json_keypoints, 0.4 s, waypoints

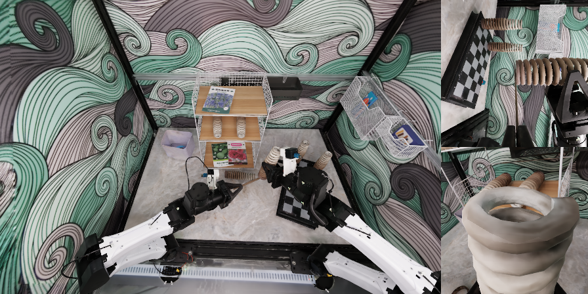R 282 -83 322, 82 52 -25, 49 -85 -20, 47. L 204 27 260, 54 -82 -19, 11 -15 98, 3. Camera -101 60 897, 61 7 -79, 8 -100 -2
{"right": {"points": [183.9, -146.4, 351.1, 265.3, -54.8, 328.5, 298.1, -112.0, 314.9]}, "left": {"points": [139.6, 126.0, 281.9, 205.1, 25.4, 270.7, 202.6, 28.8, 248.5]}}

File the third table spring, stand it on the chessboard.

{"right": {"points": [184.0, -146.4, 351.5, 271.5, -65.7, 325.7, 291.8, -101.2, 317.4]}, "left": {"points": [131.1, 137.3, 284.2, 197.2, 37.2, 273.3, 195.0, 39.9, 253.6]}}
